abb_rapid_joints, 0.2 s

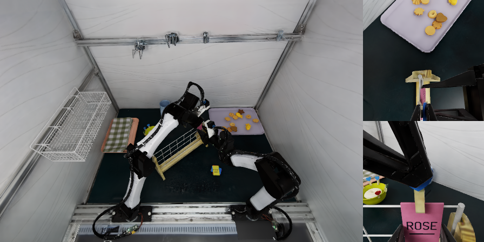R joints 26 93 39 48 -12 -1, 402 -71 189, 79 61 -10, 61 -79 0, 36. L joints -40 123 135 -62 9 12, 407 -57 259, 39 -51 -77, -80 -60 -1, 6. Camera -121 33 895, 64 1 -77, -1 -100 -2
T_ROB_R: MoveAbsJ [25.8,93.3,39.1,48.0,-11.9,-1.0], vmax, fine, tool0;
T_ROB_R: g_MoveTo 35.7;
T_ROB_L: MoveAbsJ [-39.9,123.0,134.6,-62.0,8.5,11.6], vmax, fine, tool0;
T_ROB_L: g_MoveTo 6.0;

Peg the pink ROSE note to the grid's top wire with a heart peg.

T_ROB_R: g_MoveTo 24.8;
T_ROB_L: MoveAbsJ [-39.9,122.7,134.0,-61.4,8.4,11.2], vmax, fine, tool0;
T_ROB_L: g_MoveTo 0.0;
